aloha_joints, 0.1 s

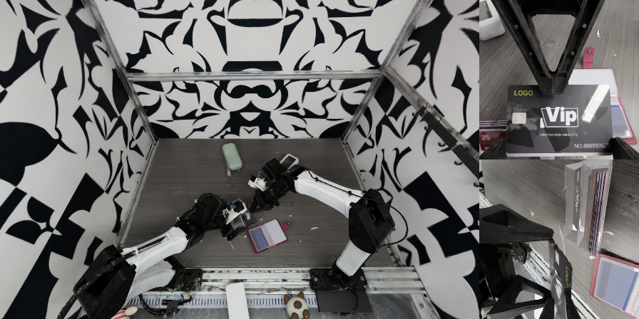R joints 38 100 75 -50 -39 22, 222 8 145, -24 63 -74, 28 -69 -67, 8. L joints -37 63 22 8 24 17, 197 57 115, 31 -79 -52, -93 -37 -1, 85. Camera -122 64 896, 62 0 -78, 0 -100 0
[-0.640, 1.091, 0.375, 0.139, 0.424, 0.304, 0.93, 0.663, 1.742, 1.312, -0.876, -0.685, 0.383, 0.09]

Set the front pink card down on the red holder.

[-0.638, 1.095, 0.379, 0.148, 0.427, 0.303, 0.92, 0.661, 1.731, 1.302, -0.889, -0.661, 0.383, 0.09]
